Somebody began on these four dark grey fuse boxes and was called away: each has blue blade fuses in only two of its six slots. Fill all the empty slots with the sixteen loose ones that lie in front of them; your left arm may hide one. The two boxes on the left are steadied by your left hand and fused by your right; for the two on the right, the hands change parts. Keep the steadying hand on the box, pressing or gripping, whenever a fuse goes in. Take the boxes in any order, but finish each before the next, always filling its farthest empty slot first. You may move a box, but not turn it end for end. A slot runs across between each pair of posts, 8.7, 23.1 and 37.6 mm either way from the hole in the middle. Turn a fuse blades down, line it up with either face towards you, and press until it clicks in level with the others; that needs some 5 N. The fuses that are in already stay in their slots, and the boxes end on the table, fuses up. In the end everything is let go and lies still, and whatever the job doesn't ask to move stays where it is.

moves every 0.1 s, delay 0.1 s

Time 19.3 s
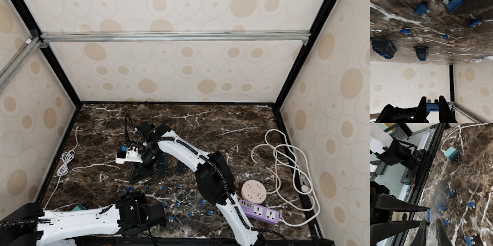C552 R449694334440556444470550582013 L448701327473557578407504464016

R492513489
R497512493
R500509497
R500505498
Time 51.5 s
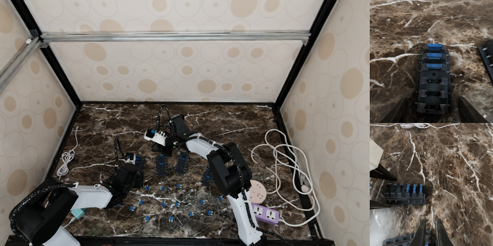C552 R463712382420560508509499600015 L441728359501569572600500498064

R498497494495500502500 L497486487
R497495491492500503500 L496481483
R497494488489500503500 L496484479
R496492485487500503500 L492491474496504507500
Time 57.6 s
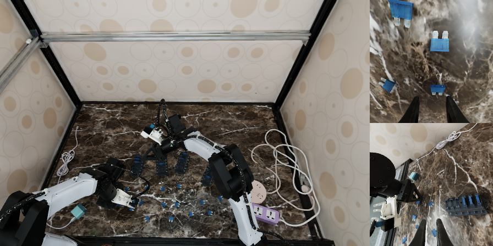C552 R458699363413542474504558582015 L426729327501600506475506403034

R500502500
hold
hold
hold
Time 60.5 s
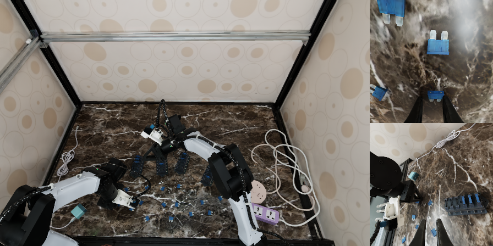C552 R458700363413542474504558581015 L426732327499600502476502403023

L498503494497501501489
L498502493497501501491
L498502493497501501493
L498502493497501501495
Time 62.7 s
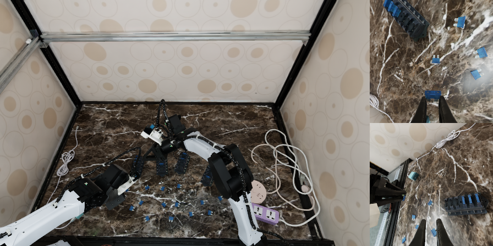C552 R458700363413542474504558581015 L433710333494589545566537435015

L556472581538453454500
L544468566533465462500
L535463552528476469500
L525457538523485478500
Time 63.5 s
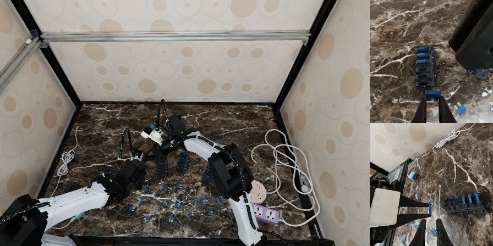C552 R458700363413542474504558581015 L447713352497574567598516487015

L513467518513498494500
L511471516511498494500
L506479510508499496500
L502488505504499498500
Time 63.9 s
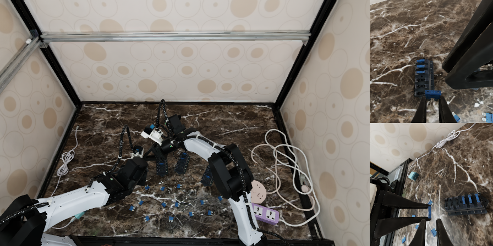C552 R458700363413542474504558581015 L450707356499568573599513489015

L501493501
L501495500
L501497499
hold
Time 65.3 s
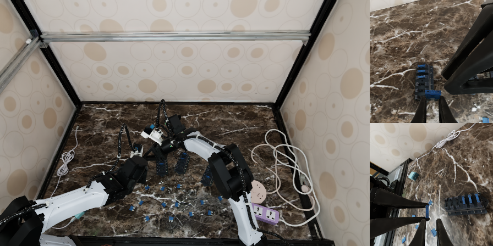C552 R458700363413542474504558581015 L450705357499566575599512491015

R487500497501501501500
R481500496
R482503496
R485504497
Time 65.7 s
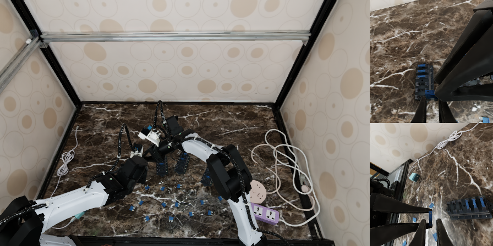C552 R455700361413542474503558582015 L450705357499566575599512491015

R492506500
R496507501
R497506502
R498506502
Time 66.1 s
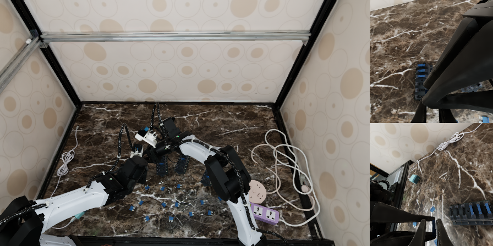C552 R453700360412541475504557582015 L450705357499567575599512490015

R498505501
R498505501
R498506500
R499506500
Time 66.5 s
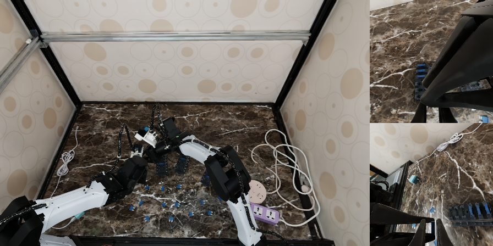C552 R452700360412541476504557582015 L450705357499567575599512490015

R499505500
R500505500
R500504500
R500503500
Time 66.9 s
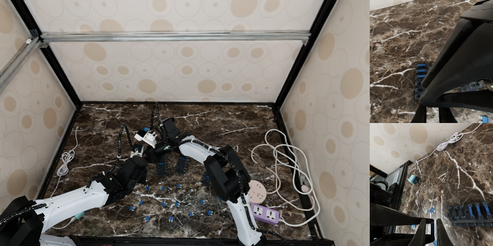C552 R452701360412542476504557582015 L450705357499567575599512490015

R500502500
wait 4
R501500500500500501494
R500500500500500501494
R500500500500500501493
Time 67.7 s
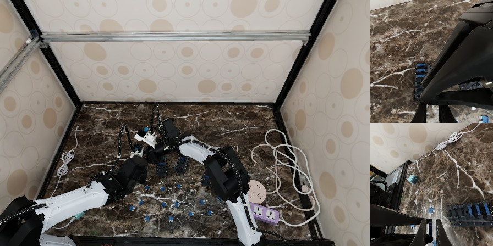C552 R452702360412542476504557582011 L450705357499567574599512490015

R500498500500500501494
R500498500500500501495
hold
hold
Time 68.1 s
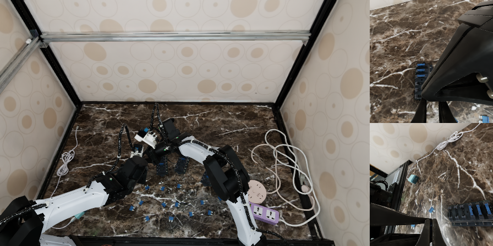C552 R452702360412541475504557582004 L450705356499567574599512490015

hold
R500499501500500500504
hold
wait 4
L501499501501500499540
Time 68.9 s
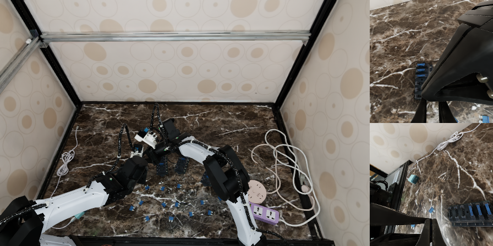C552 R452702360412541475504557582004 L450705356499567574599512490015

L501499501501500499540
L500500500500500500540
L498502498499500501522
L498502498499500501514
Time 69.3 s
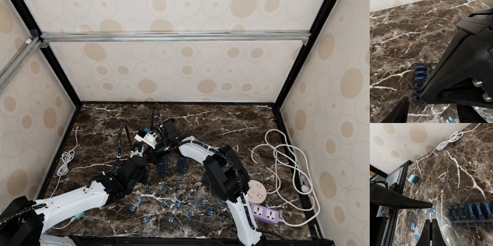C552 R452702360412541475504557582004 L451704357500566575599511490067

L498502498
L498502498
L498502498
L498502498
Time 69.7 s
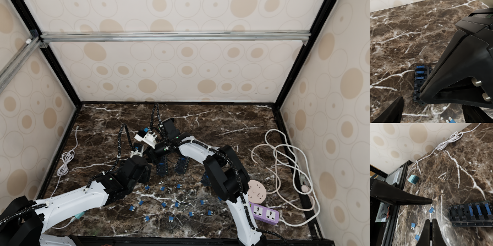C552 R452702360412541475504558582004 L451704357500566575599511490075

R501498500 L498503495
R501497501 L497503492
R501495503502500500500 L495506487
R500494504 L494508484500500501500
R497498506507500499500 L492514485502500499500
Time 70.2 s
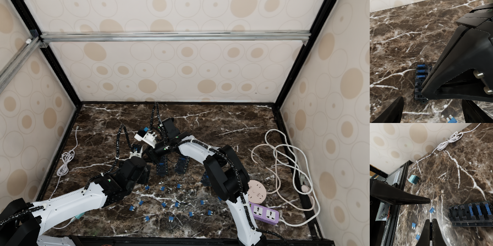C552 R452701360412541475504558582004 L450704355500565576599511490075

R496504507511501497500 L491517489504499497500
R493511508516501495500 L489520496508498494500
R491516510520501494500 L489520502511498492500
R487517510523501493500 L489518506514499490500
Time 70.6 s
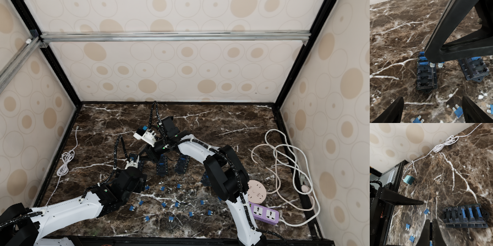C552 R451701363413545480506550586004 L446712350501565576599511490075

R486517511525500493500 L490515510516499489500
R485515514527501493500 L493513513517500490500
R485513517528501494500 L497512513516501490500
R486512518528501494500 L502505515515502491500
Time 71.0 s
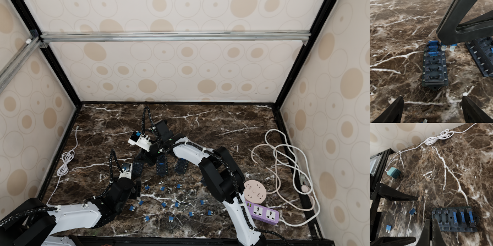C552 R447707364417555489508532594004 L439722349502557582600506493075

R486511518527501494500 L506499517513502491500
R488510516523501496500 L509495519511502492500
R490507513519501497500 L509497517508503494500
R493505509514501499500 L508501516505503496500
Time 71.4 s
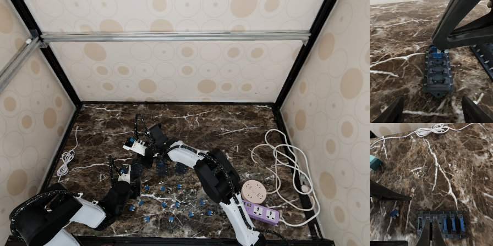C552 R444712366422562500509512599004 L438726352504550587600502494075

R495505506510501500500 L508503515504503497500
R497506503507500501500 L509503516503503497500
R498509499505500501500 L509503515503503497500
R499511497504500500500 L508502513503503497500
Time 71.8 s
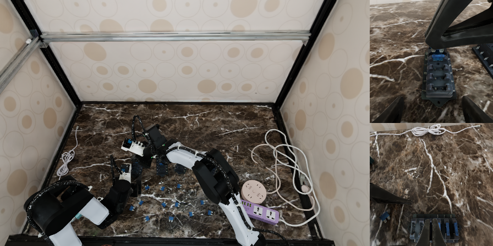C552 R443712368422562505509504599004 L439728355504549587600501494075

R499511497 L507502510503503498500
R499507498503500500500 L507500508502503498500
R499505500 L506499507502502498500
R499505500 L506498506502502498500
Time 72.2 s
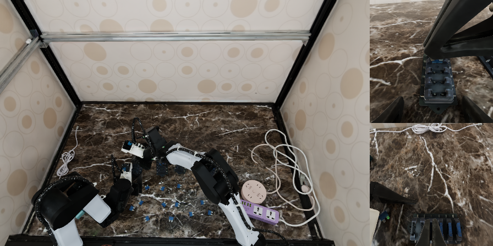C552 R443714367422563505509503600004 L439729357505548588600500494075

R499505500 L505499505
R499505500 L505500505
R500504499 L505500504
R500503499 L504500504
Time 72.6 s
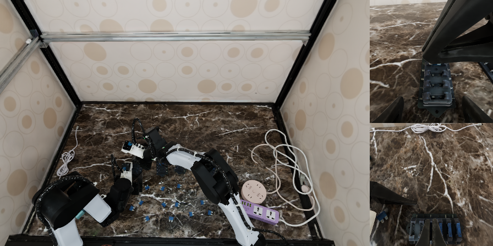C552 R443715367422563506509502600004 L440729358506547588600499494075

L503500502
R499498501 L501500501
hold
hold
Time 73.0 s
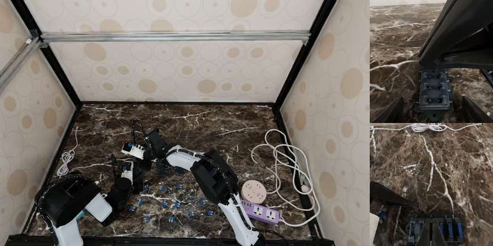C552 R442716367422562507509501600004 L441729358508546588600498492075

hold
hold
L499500500500500501494
L499500500500500501494
R500500500 L499500500500500501489
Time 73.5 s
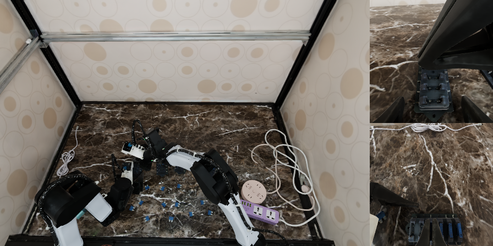C552 R442716367422562507509501600004 L441729358508546588600499492072

R500500500 L500500500500500500489
R500501500 L500500500500500500489
R499501500 L500501500500500500489
R499502501 L500500500500500500489
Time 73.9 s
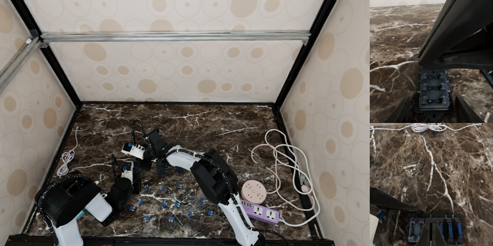C552 R442716367422562507509501600004 L441729358508546588600499492056

L500500500500500500489
L500500500500500500489
L500500500500500500489
L500500500500500500494
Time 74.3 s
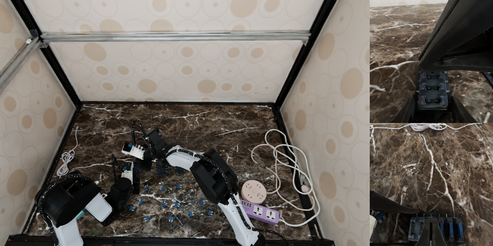C552 R442716367422563506509501600004 L441729358508546588600499492047

L500500500500500500494
L500500500500500500494
R499498501 L500500500500500500504
R499497501
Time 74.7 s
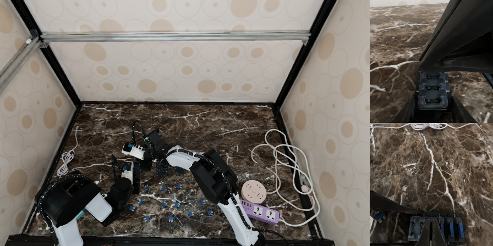C552 R443717367423563506509502600004 L441729358508546588600499492046

R499497501
R499497501
R499497501
R499497501
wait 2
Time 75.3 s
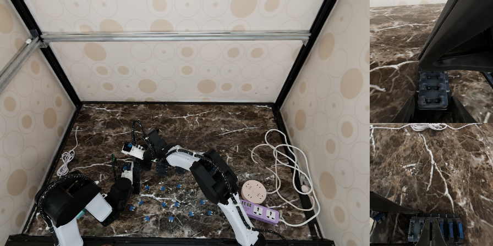C552 R442716367422563506509501600004 L441729358508546588600499492047

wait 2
R500505499498501499500
R500510498498502498500
R501515498497502498500
R501519498497501497500
R506525496495502495500
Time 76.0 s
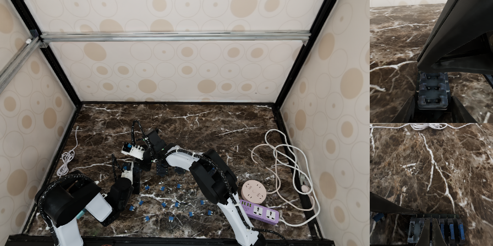C552 R442718367423563506509502600004 L441729358508546588600499492047

R510530493493502492500
R512527493493503492500
R514526493493503491500
R507512496496502496500
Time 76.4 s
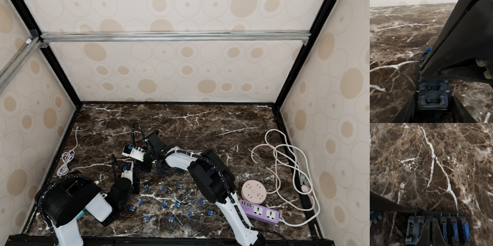C552 R442721367424565506510503599004 L441729359508546588600499492047

R501499500499501500500
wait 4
R520541483490502488500 L500499501
R539582467480503475500 L501497502501499499500
R558605460476506466500 L494520488491501505500
R576627453472508457500 L487543473481502511500
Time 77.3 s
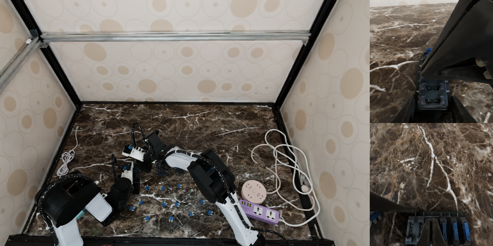C552 R442721367424565506510503599004 L441729359508546588600499492047

R588637436466506452500 L485547470479502512500
R600650419460505446500 L483551467477502513500
R597646427463506447500 L484550468478502513500
R596643435466507448500 L483549468478502513500
R596643430465506448500 L483549468478502513500
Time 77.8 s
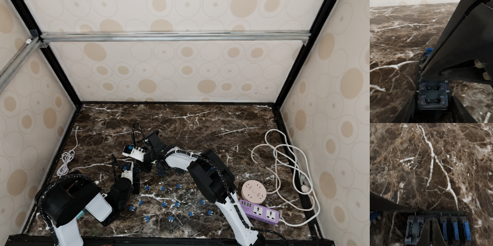C552 R442722367424565506511504599004 L441729359508546588600499492047

R595642426463505448500 L483549468478502513500
R596641427464505448500 L483549468478502513500
R596641429464506448500 L483549468478502513500
R563600454476504465500 L492523485490501506500
R530558478487503482500 L500496501501499499500
R513527490495501493500 L500497501
R497498500501499502500
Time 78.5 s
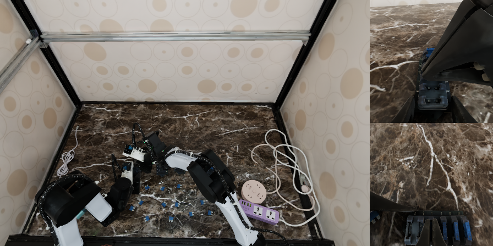C552 R443722367424565506511504599004 L441729359508546588600499492047

hold
R499502500
R499502500
R499502500
R499502500
R499502500
R499502500
R499502500
R499502500
R499502500
R500502500
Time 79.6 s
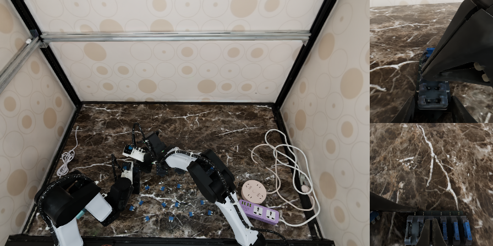C552 R442722367424564506511504599004 L440729359507546588600499492047

R500502500
R501502500
R501502500
R501502500500501500514
R501502500500501500506
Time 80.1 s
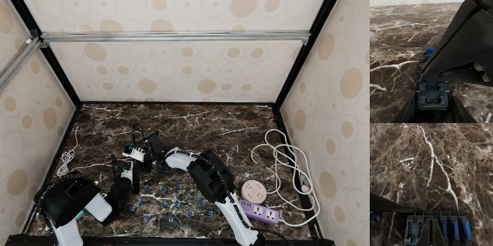C552 R442722367423564506510504599006 L440729359507546588600499493047

hold
R502501499
R502501499
R502501499
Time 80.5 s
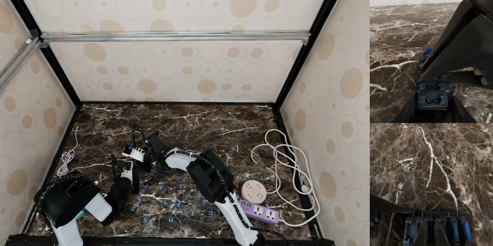C552 R442723367423564506511503599010 L440729359507546588600499493047

R502501499
R502499499
R502496499
R502491499501500500500
R501486500502500501500
R506480501503500502500
R511473502503500503500
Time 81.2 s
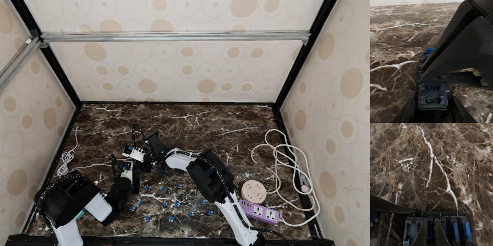C552 R442723367423563507511503599010 L440729359507546588600499493047

R524469504504500503500
R534466505504499504500
R543465508504498504500
R545464510505498505500
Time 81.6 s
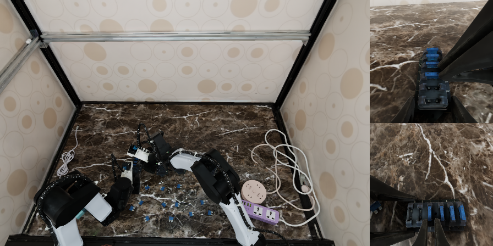C552 R449721367424564508513503599010 L440729359507547588600499493047

R535466506505496505500
R525471500504495505500
R511475497503494505500
R504480494502495504500
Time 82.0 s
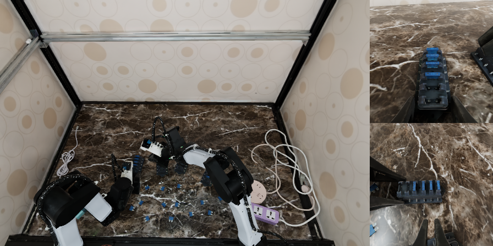C552 R461717372423562512515500599010 L440729359507547588600499493047

R500480494502495504500
R499480494502496503500
R499479495503496503500
R499479496502496503500
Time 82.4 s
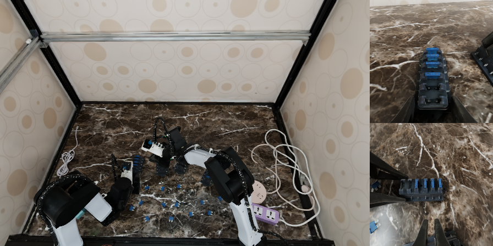C552 R462717371422562511514501599010 L440729359507547588600499493047

R500481496502497503500
R500488497501498502500
R500496498
R501503499
